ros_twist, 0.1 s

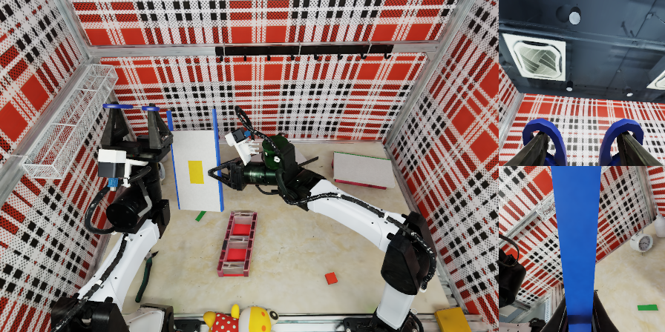R 323 151 339, 18 97 -16, 79 -24 -56, 16. L 279 270 579, 41 -4 91, -12 -99 1, 65. Camera -112 57 890, 63 0 -77, -1 -100 -1

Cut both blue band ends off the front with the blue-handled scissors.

right_twist: {linear: {x: 0.000, y: -0.005, z: 0.011}, angular: {x: 0.00, y: 0.00, z: 0.00}}
right_gripper: {position: 0.000}
left_twist: {linear: {x: 0.000, y: 0.000, z: 0.000}, angular: {x: 0.00, y: 0.00, z: 0.00}}
left_gripper: {position: 0.065}
